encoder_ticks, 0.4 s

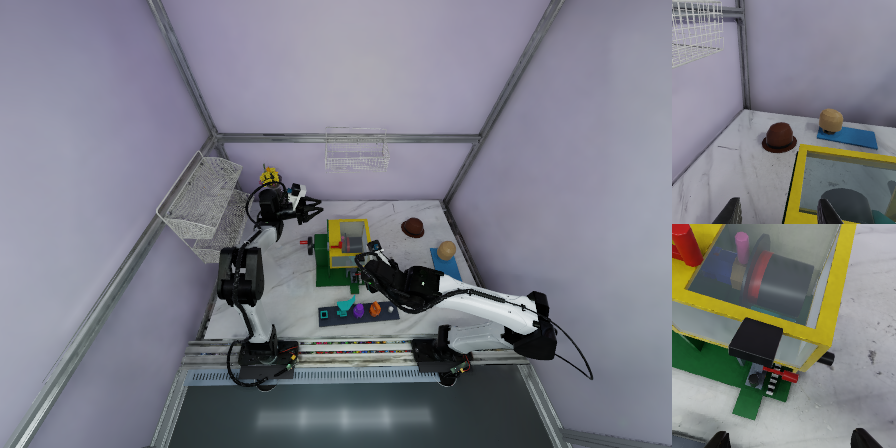R joints 67 74 68 -52 37 36, 209 -57 233, 71 16 -69, 31 -94 10, 56. L joints -1 105 73 31 75 0, 441 131 293, 23 -97 0, -97 -23 3, 37. Camera -126 80 892, 62 -2 -78, -2 -100 1
2815,2885,2827,1452,2468,2458,56,2031,3247,2877,2404,2906,2045,37

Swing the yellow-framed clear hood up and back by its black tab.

2850,2905,2856,1489,2541,2527,56,2031,3247,2877,2404,2906,2045,38
